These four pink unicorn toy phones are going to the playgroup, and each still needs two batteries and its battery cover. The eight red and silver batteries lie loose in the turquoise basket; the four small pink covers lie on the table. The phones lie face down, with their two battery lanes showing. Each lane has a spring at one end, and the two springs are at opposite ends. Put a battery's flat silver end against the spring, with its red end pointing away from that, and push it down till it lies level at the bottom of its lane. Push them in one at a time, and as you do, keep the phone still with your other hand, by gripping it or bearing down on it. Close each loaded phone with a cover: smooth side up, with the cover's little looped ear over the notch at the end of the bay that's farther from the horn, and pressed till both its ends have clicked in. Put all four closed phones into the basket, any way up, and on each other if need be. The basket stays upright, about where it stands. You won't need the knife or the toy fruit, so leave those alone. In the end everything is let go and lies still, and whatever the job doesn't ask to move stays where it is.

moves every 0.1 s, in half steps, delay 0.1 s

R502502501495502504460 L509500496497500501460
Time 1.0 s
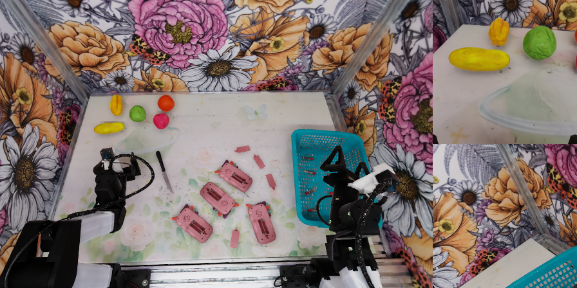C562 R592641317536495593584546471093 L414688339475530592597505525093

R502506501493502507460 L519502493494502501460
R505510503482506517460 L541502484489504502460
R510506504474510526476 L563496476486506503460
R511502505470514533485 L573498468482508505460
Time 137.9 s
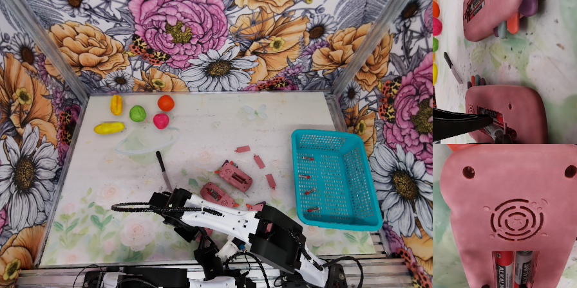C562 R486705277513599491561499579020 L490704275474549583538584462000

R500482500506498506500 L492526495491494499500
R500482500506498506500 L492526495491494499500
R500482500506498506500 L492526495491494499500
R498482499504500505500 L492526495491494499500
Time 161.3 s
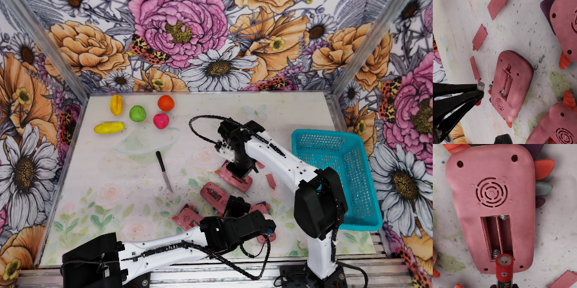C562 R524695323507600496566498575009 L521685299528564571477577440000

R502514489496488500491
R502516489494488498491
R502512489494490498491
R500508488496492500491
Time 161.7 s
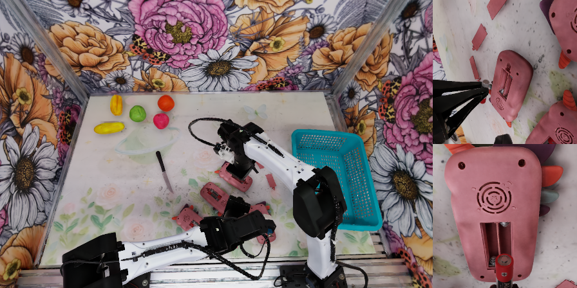C562 R524698324508600496561499579009 L521685299528564571477576440000

R501502487496496500491
R501498487
R503496488
R503496488
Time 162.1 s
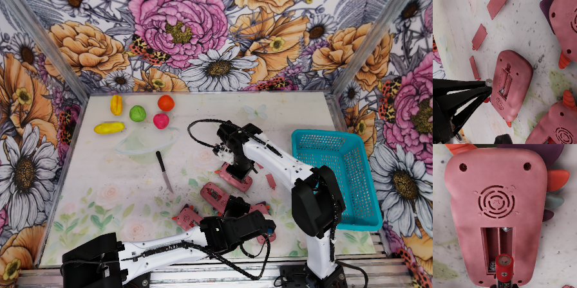C562 R524698323508600496560499580009 L521685299528564571477576440000

R502496489
R502496489
R500496493
R502496494
R500496496
R501496498
R501496498
R500496500
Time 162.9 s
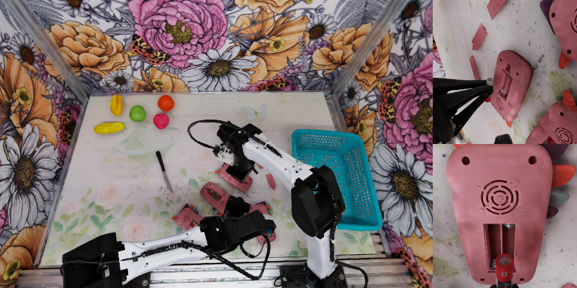C562 R524698323509599495559499580009 L521685299528564571477576440000

R500496500
R498496499
R497496501
R499496502
R497496501
R497496501
R499496502
R499496502
R499496502
R499496502
R499496502
R499496502
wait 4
R495504497
R492508495
R490516494
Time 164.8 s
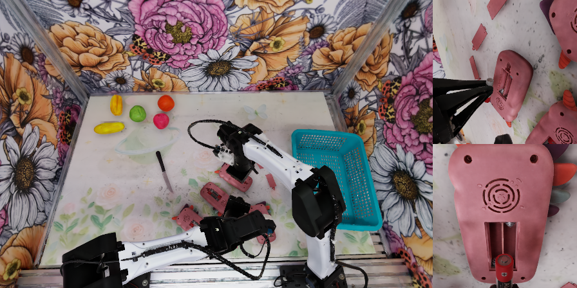C562 R524698322508600495559499581009 L521685299528564571477576440000

R493520493
R494524494
R494524498
R493522500
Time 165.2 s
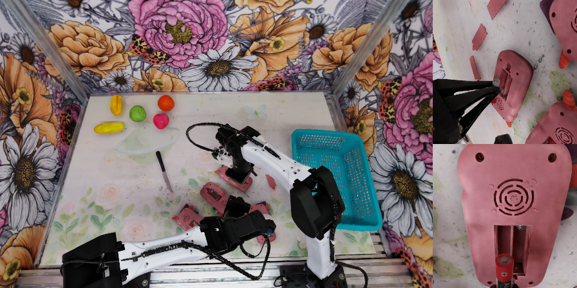C562 R524700321509599494558500581009 L521685299528564571477576440000

R494522501
R497524501
R497520501
R497518501
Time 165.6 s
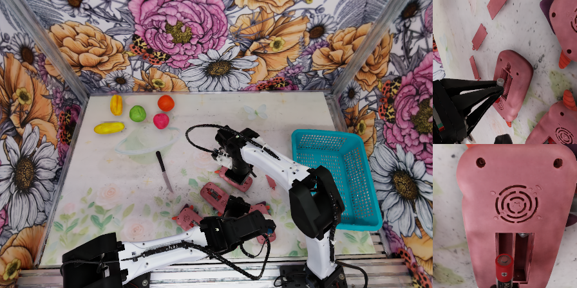C562 R523701321508600495558499581009 L521685299528564571477576440000

R497514501
R498514499
R498514499
R498514499
R498514499
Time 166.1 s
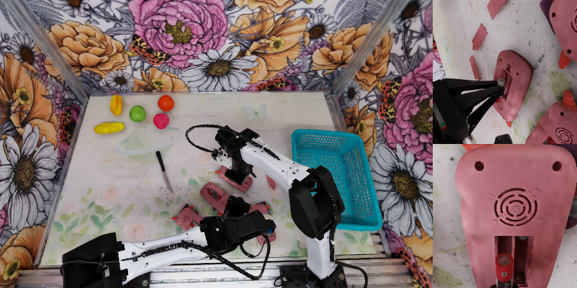C562 R523702321508600495559499581009 L521685299528564571477576440000

R499512497
R501512498
R501510498
R501508498
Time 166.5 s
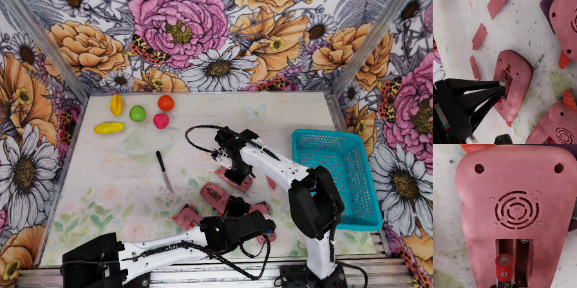C562 R523702321508600496559499580009 L521685299528564571477576440000

R501508498
R501508498
R501506498
R501504498
hold
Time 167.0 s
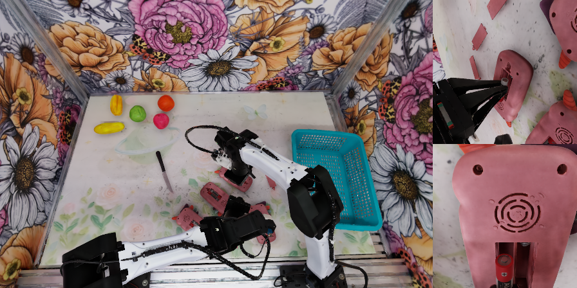C562 R523703321508600495559499580009 L521685299528564571477576440000

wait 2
R500500500500498500514 L503508507500494500500
R500500500500498500511 L505516515500488500500
R502496501493498500509 L511534531500474500500
R503490502487498501500 L519552545499464502500
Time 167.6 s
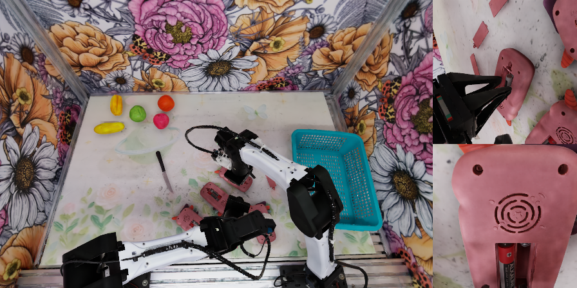C562 R523703321508600495559499580020 L520685300527564572480577439000

R503488507476498504500 L522564554499456502500
R505482508469498504500 L517568556499452502500
R508482505469500504500 L512564555499450502500
R512486496473500502500 L509562553499450502500
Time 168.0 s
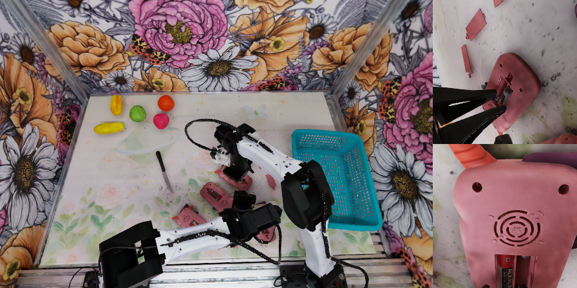C562 R522704323507599485559508580020 L525693308512564576492577436000

R511486486480498501500 L501548536501462503500
R508486488487498501500 L493546526500468504500
R504484493493498503500 L490542522500472507500
R503486499 L495534518500478507500
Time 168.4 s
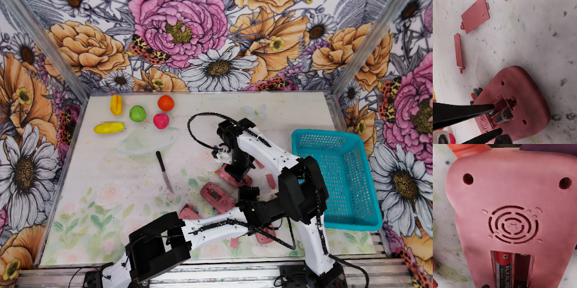C562 R523704322507597476560515579020 L527699314499564577506577436000

R502486501 L493534515499482509500
R503488502 L487532509498486511500
R503488502 L490536505496492510500
R503492502 L488542500496494510500
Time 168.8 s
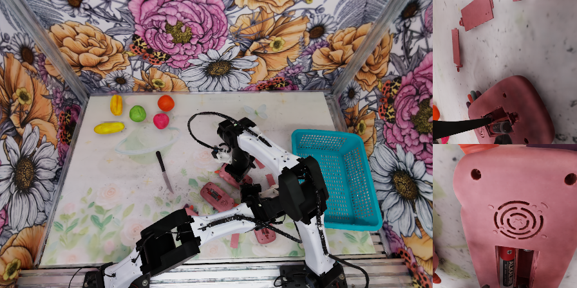C562 R523703321506597475559517579020 L528701317492564576512576437000

R502494501 L486546496495498511500
L485548493494500513500
L487548491491500513500
L485552490491500513500
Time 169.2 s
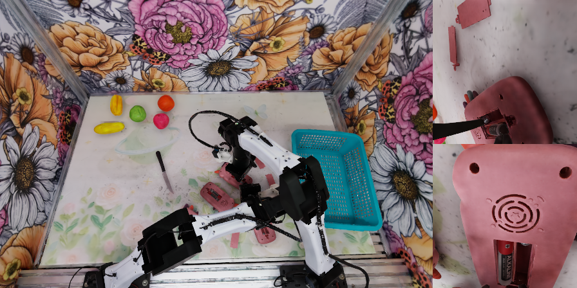C562 R523702321506597475559517579020 L527702317492565576513576437000

L484556488490500515500
L484554488489502514500
L484550488489502514500
L486546489490502512500
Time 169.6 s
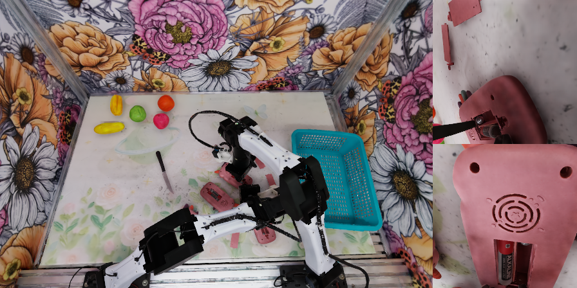C562 R523702321506597475559517579020 L527704317490565575512576436000

L488544490490502512500
L488544490490502512500
L488544490490502512500
L488544490490502512500
L488544490490502512500
L488542490491502511500
L489542488491502511500
L489542488491502511500
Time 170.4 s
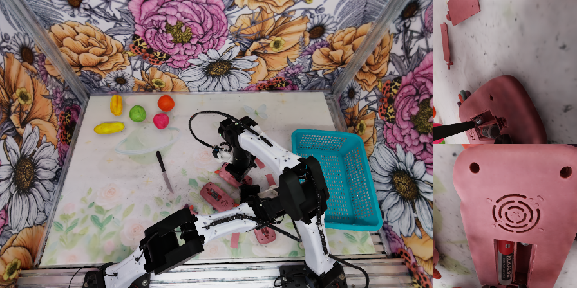C562 R523702321506597475559517579020 L527704317490565576511576436000

L489542488491502511500
R499504502501498498487 L489542488489502510500
R499506502501498498487 L489540488489502510500
R498510503501498498494 L489542488489502510500
R500516504 L489540488489502510500
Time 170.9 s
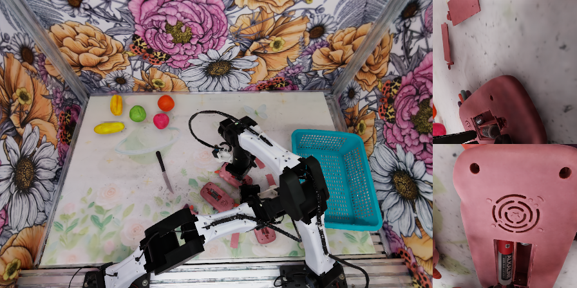C562 R523702321506597475559517579004 L527704317490564576511576436000

R496520507 L489542488489502510500
R493524507 L489542488489502510500
R492528509 L489540488489502510500
R489532510 L489542488489502510500
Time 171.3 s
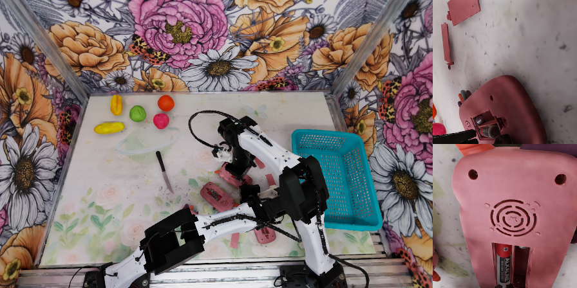C562 R523703322505597476559517579003 L527704317490564576511576436000

R493546507498498496500 L489542488489502510500
R497556505497498493500 L489542488489502510500
R499550502497498493500 L489542488489502510500
R502556501497498493500 L489540488489502510500
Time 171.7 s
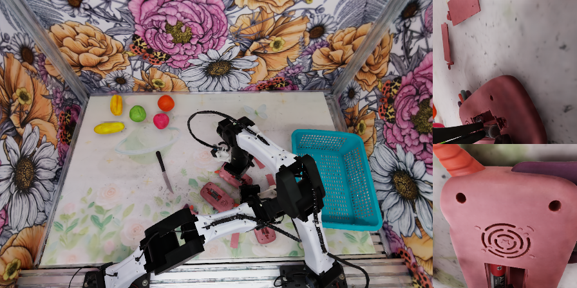C562 R522705323505597475559517579003 L527704317490564576511576436000

R504564500498498492500 L489542488489502510500
R506570499496498491500 L489542488489502510500
R506576499496498491500 L489540488489502510500
R508580498496498491500 L489540488489502510500
R508586498496498491500 L489542488489502510500
R508592498498498489500 L489542488489502510500
R510596499496498488500 L489542488489502510500
R510594499498498489500 L489540488489502510500
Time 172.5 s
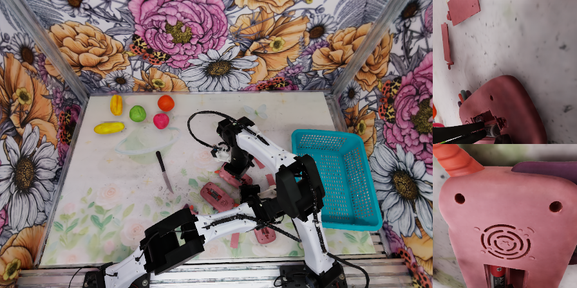C562 R522706323506597475559517579003 L527704317490564576511576436000

R508590498496498491500 L489540488489502510500
R508590498496498491500 L489542488489502510500
R507590497495498490500 L489542488489502510500
R508590498496498491500 L489540488489502510500
R508590498496498491500 L489540488489502510500
R508590498495498490500 L489540488489502510500
R508590498496498491500 L489542488489502510500
R502544497497498493496 L489542488489502510500
R495498497498500499500 L489540488489502510500
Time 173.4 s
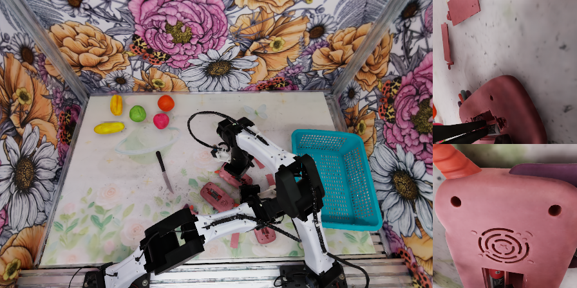C562 R522706323506597475559517579000 L527704317490564576511576436000

R495490497 L489540488489502510500
R494484498 L489542488489502510500
R496488495 L489542488489502510500
R500496488495500497500 L489542488489502510500
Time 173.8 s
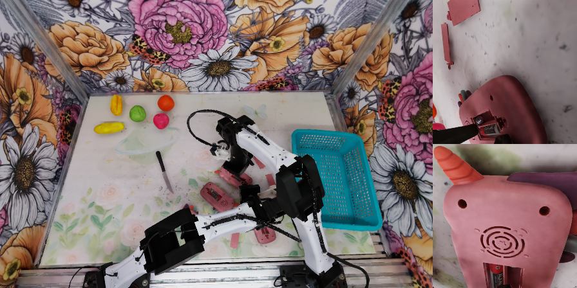C562 R521703325505597477558516580000 L527704317490564576511576437000

R500504488495500497500 L489540488489502510500
R500510488 L489542488489502510500
R499514490 L489542488489502510500
R501516491 L489542488489502510500
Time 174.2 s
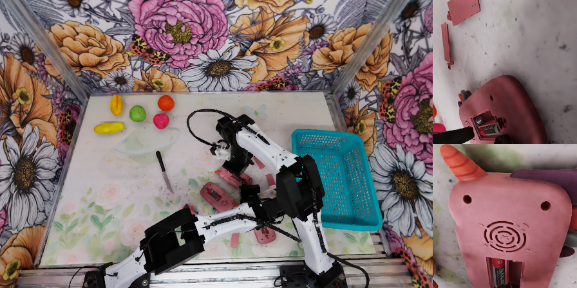C562 R521703325505597477558516580000 L527704317490564576511576437000

R501522491 L489542488489502510500
R501526491 L489542488489502510500
R501532491496500495500 L489540488489502510500
R502536489494500494500 L489542488489502510500
R505542489494500494500 L489542488489502510500
R506548487493500493500 L489540488489502510500
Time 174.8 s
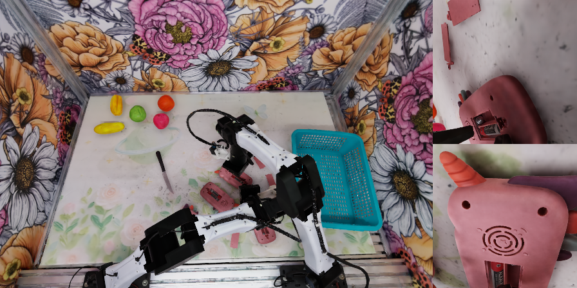C562 R521703325504597478558516580000 L527704317490564576511576437000

R508550488493500493500 L489542488489502510500
R506544490493500493500 L489542488489502510500
R508538488494500494500 L489542488489502510500
R508534488495500492500 L489542488489502510500
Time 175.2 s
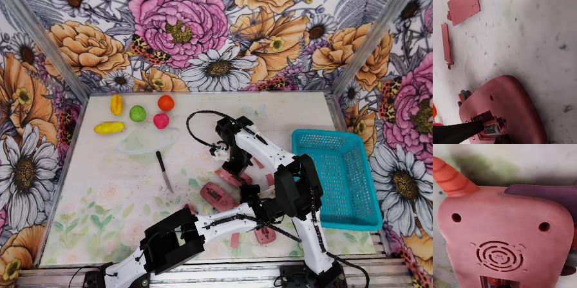C562 R521706325505597477558516580000 L527704317490564576511576437000

R508534488495500492500 L489542488489502510500
R508534488495500492500 L489542488489502510500
R508534488494500494500 L489540488489502510500
R508532488494500494500 L489540488489502510500
R508532488494498494500 L489542488489502510500
R508532488494498494500 L489542488489502510500
R503510495498500496500 L489540488489502510500
R500486500501500498500 L489540488489502510500
R503486495505500492500 L489542488489502510500
R506484490509500482500 L489542488489502510500
R509484487512500474500 L489542488489502510500
R512482481515500469500 L489542488489502510500
R512482481510500478500 L489540488489502510500
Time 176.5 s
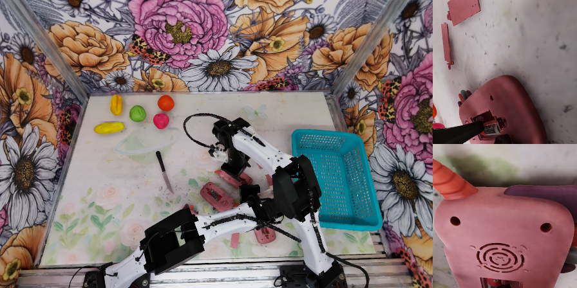C562 R521706325511598481559509580000 L527704317490564576511576437000

R514482483505500484500 L489542488489502510500
R512486484501502491500 L489542488489502510500
R512490484499502494500 L489542488489502510500
R511494483 L489542488489502510500
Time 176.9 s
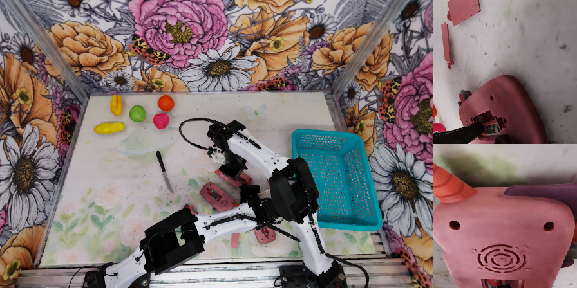C562 R521706325517597485559502580000 L527704317490564576511576437000

R511496483 L489542488489502510500
R511498483 L489542488489502510500
R510502485497500493500 L489542488489502510500
R510506485497500493500 L489542488489502510500
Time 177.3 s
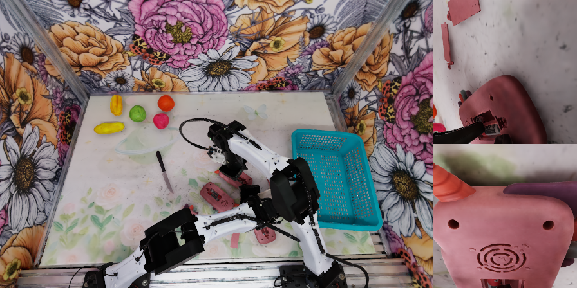C562 R521706325517597485560502580000 L527704317490564576511576437000

R510510485497500493500 L489542488489502510500
R510516485496500495500 L489540488489502510500
R510522485494500494500 L489542488489502510500
R510526485494500494500 L489542488489502510500
R508532484494500494500 L489542488489502510500
R508534484494500494500 L489542488489502510500
R508532484494500494500 L489540488489502510500
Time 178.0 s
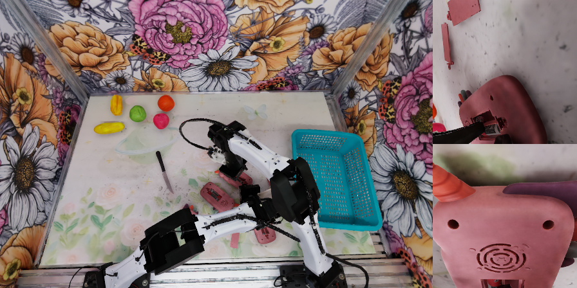C562 R521706325517598486560501580000 L527704317490564576511576437000

R508532484493500493500 L489542488489502510500
R508532484493500493500 L489542488489502510500
R508532484493500493500 L489540488489502510500
R508532484493500493500 L489542488489502510500
R508532484493500493500 L489540488489502510500
R508532484493500493500 L489540488489502510500
R508532484493500493500 L489542488489502510500
R505508492498500496500 L489542488489502510500
R500482500501500498500 L489540488489502510500
R500460500 L489542488489502510500
R500440500 L489542488489502510500
R500424500508516503500 L489540488489502510500
